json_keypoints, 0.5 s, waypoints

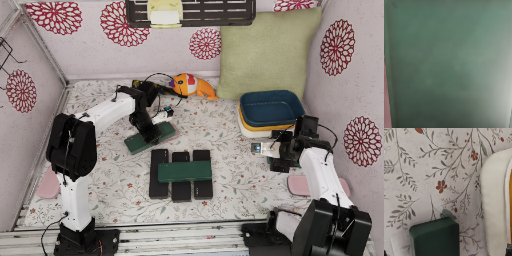R 259 -335 104, 48 15 -86, 88 -13 46, 93. L 368 110 67, 4 -13 -99, -85 -52 4, 70. Camera -139 -30 838, 57 -2 -82, -4 -100 0
{"right": {"points": [201.2, -353.7, 208.1, 209.2, -327.9, 78.3, 308.0, -342.6, 130.3]}, "left": {"points": [363.1, 126.1, 186.1, 329.9, 86.6, 68.8, 406.2, 133.6, 65.7]}}

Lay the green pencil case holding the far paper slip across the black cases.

{"right": {"points": [209.7, -425.1, 203.9, 235.9, -398.3, 76.7, 326.8, -413.2, 142.5]}, "left": {"points": [316.1, 38.2, 206.1, 289.8, 13.4, 89.0, 339.3, 13.1, 88.4]}}
